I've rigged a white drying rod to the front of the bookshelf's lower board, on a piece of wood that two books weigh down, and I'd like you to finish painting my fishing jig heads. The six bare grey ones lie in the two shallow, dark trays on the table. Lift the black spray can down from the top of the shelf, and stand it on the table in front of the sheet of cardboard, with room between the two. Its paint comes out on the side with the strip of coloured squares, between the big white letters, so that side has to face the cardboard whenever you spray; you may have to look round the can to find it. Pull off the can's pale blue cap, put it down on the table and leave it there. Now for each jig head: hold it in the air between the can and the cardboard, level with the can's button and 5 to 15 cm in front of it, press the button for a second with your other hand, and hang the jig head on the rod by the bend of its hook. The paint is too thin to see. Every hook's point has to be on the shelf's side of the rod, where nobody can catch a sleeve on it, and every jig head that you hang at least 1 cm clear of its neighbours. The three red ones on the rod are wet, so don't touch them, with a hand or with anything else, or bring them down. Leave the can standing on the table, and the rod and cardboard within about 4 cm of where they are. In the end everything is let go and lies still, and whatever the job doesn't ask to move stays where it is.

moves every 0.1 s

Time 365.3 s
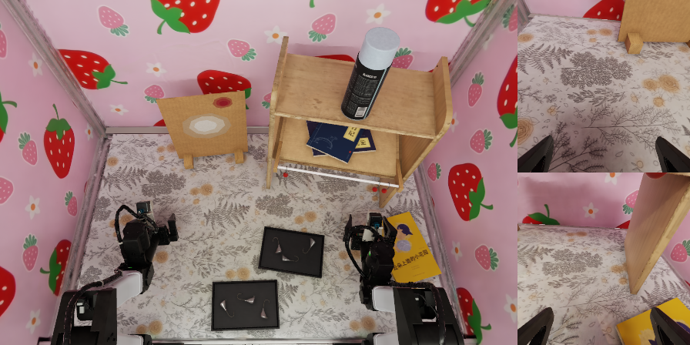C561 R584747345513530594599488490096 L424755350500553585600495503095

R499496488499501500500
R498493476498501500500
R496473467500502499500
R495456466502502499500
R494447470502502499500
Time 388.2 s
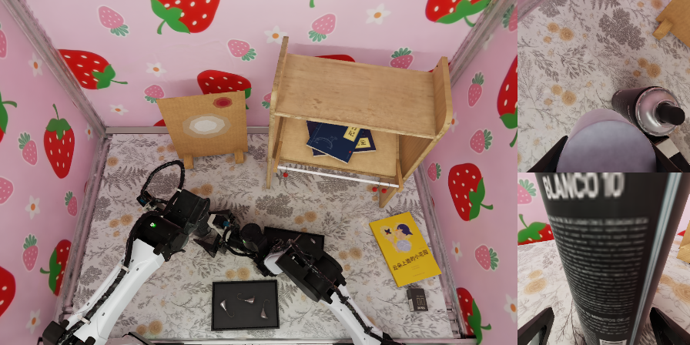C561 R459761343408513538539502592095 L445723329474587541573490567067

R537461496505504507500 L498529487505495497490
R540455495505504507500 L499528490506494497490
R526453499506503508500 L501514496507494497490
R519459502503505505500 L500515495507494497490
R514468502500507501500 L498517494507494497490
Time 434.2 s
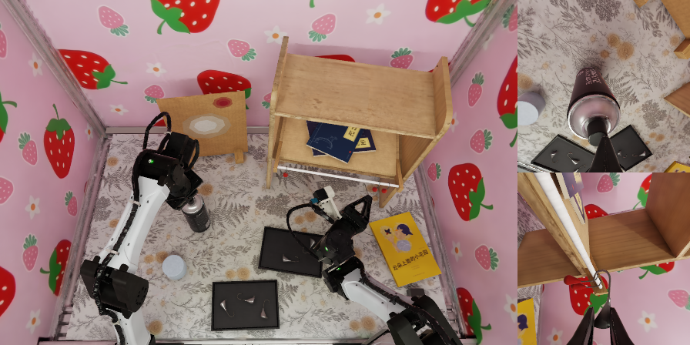C561 R574708344568498574510401487017 L455721352507598518569482571000

hold
hold
R499499505
R499498510499500499490
R497496516
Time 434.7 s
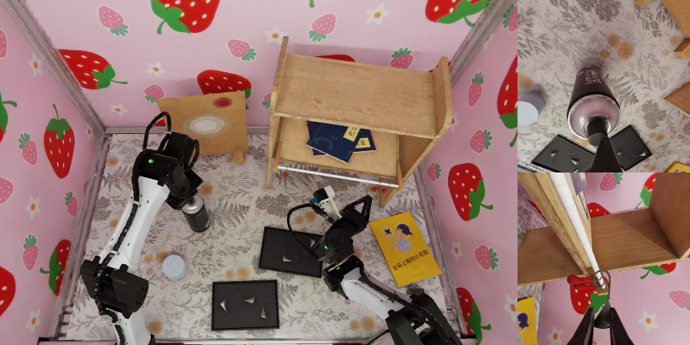C561 R575710345568498573509401489017 L455721352507598518569482571000

R495492520
R493489520502498501490
R494489515502497501490
R495490513502497501490
R495492513
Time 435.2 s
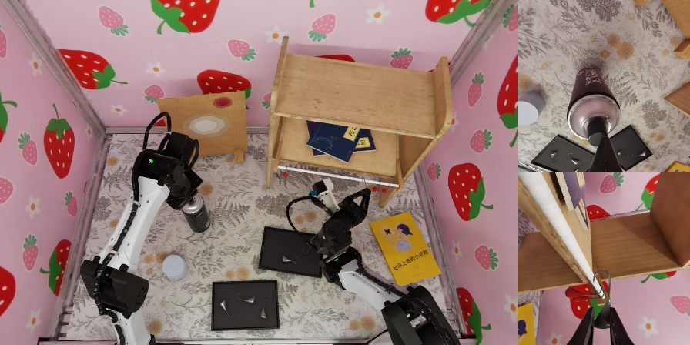C561 R574709349569499572510401489017 L455721352507598518569482571000

R495492514
R494493515
R494493514
R495493512501499500490
R496492509
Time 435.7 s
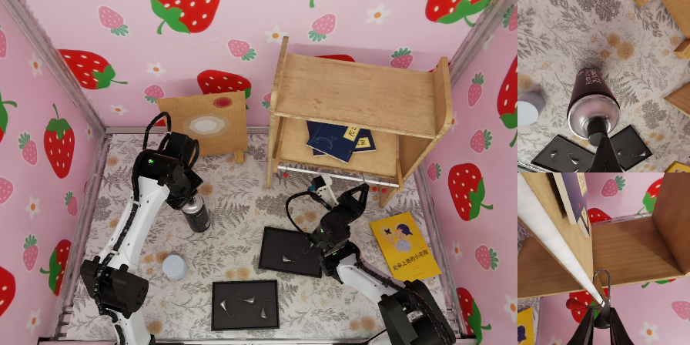C561 R574709353569499573509401490017 L455721352507598518569482571000

R496491507
R497491505
R497491504
R497491504
R497491504
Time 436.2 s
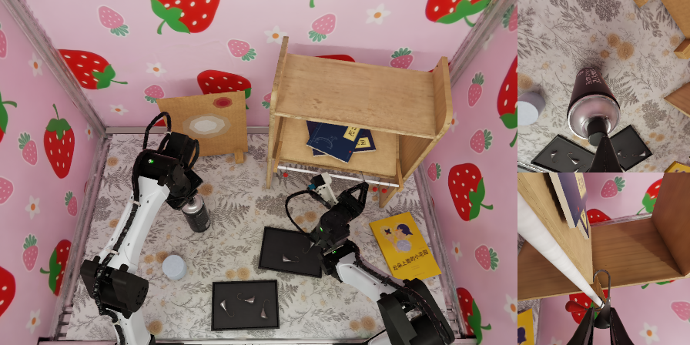C561 R574708354569499573510401489017 L455721352507598518569482571000

R498492503
R498495502
R499498501
R499498501
hold
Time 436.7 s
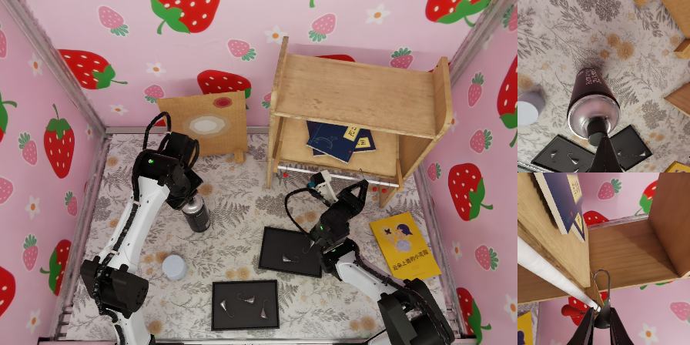C561 R573707354568498573510401488017 L455721352507598518569482571000

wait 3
R500502500
R499503499501500501490
R498506499
R498509499
R497513499
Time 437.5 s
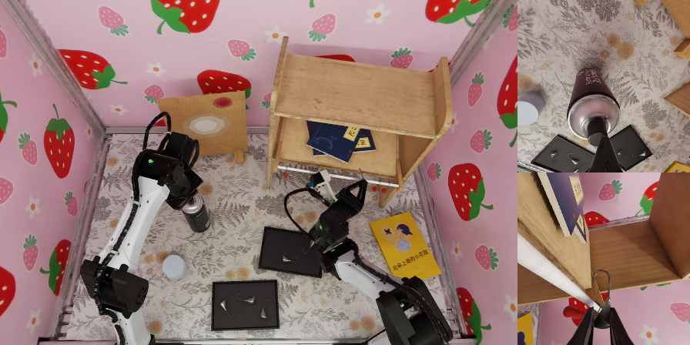C561 R573708355568498573510401488017 L455721352507598518569482571000

R498514498500500500490
R499512497
R499509495
R499507495
R500507495
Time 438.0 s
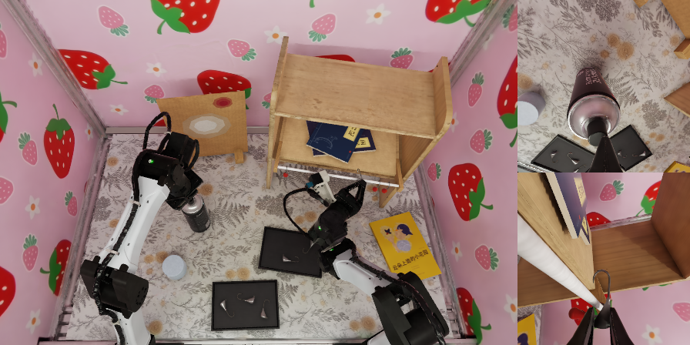C561 R572709355568497573510401487017 L455721352507598518569482571000

R500508495
R500508492
R500507491
R500504490
R501501489
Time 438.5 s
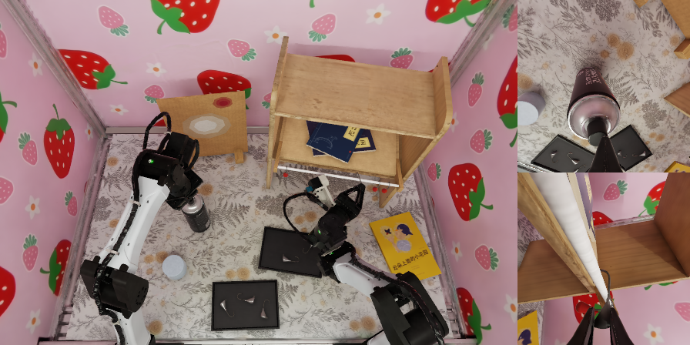C561 R572712354567498574510401488017 L455721352507598518569482571000

R501501488
R501501489
R502500491
R502499493
R502499494
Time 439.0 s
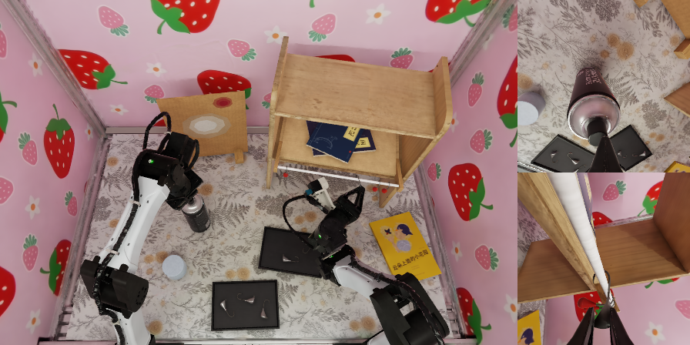C561 R572712352567497574510401487017 L455721352507598518569482571000

R502499494
R502499494
R502499495
R502498497
R501498499
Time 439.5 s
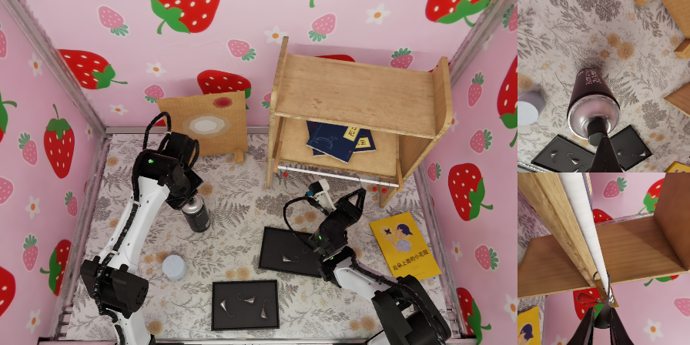C561 R572712351568498573510401488017 L455721352507598518569482571000

hold
hold
hold
R500499500501500501528
R500499500501500501528
R498499494501501501523
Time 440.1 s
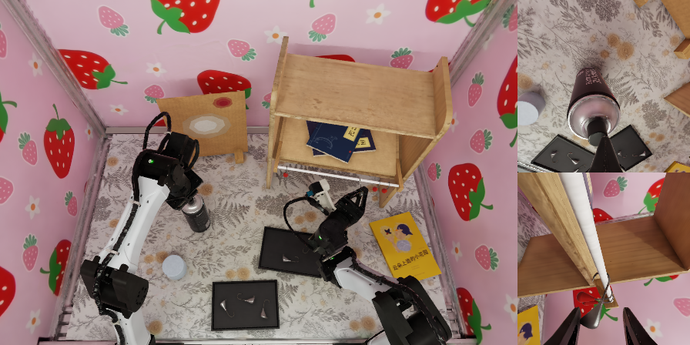C561 R573712351568498573509401489044 L455721352507598518569482571000

R497499489
R494501480502502501500
R493502475502502501500
R488506474500501501500
R485509475499500501500
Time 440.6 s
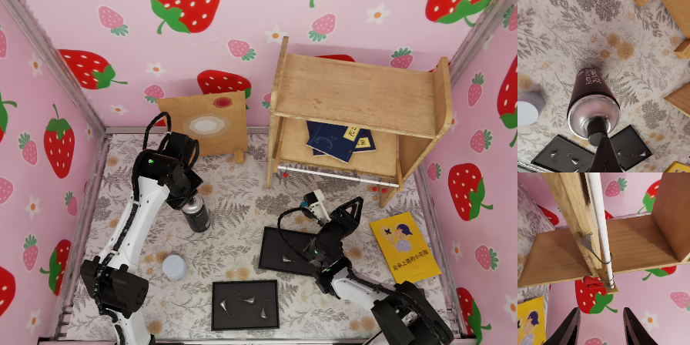C561 R568714343567498574509401490044 L455721352507598518569482571000

R482518478495496504500
R481528481491492506500
R485530485489492506500
R485532486487490509500
R481532487485488512500
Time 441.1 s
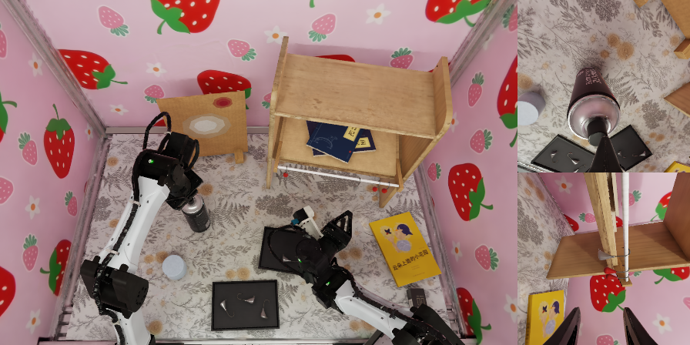C561 R560720336558510581518402500044 L455721352507598518569482571000

R476530484484486516500
R474530481483486518500
R472532479481486518488
R470532478480487518488
R467529477480487518494
